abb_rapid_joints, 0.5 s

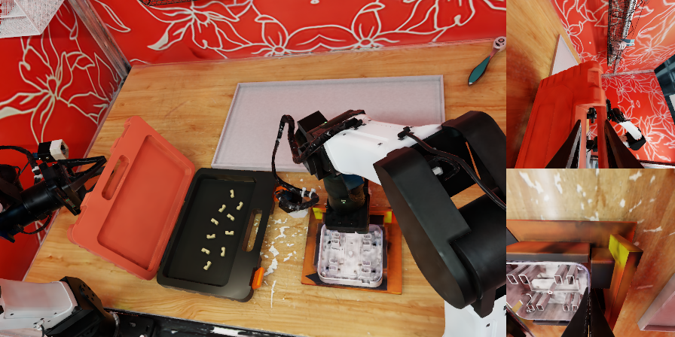R joints 37 101 63 -53 1 -55, 240 -130 40, -1 -1 -100, 100 1 -1, 2. L joints 44 70 36 -44 82 -4, 250 310 195, 70 -70 -13, -1 -19 98, 32. Camera -92 -191 705, 53 32 -79, 19 -95 -26
T_ROB_R: MoveAbsJ [37.2,101.0,63.0,-52.7,0.8,-54.7], vmax, fine, tool0;
T_ROB_R: g_MoveTo 2.1;
T_ROB_L: MoveAbsJ [43.9,69.8,35.9,-44.2,82.1,-3.5], vmax, fine, tool0;
T_ROB_L: g_MoveTo 31.8;

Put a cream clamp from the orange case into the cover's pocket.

T_ROB_R: MoveAbsJ [37.6,100.4,61.5,-52.6,0.8,-53.7], vmax, fine, tool0;
T_ROB_R: g_MoveTo 22.2;
T_ROB_L: g_MoveTo 32.3;
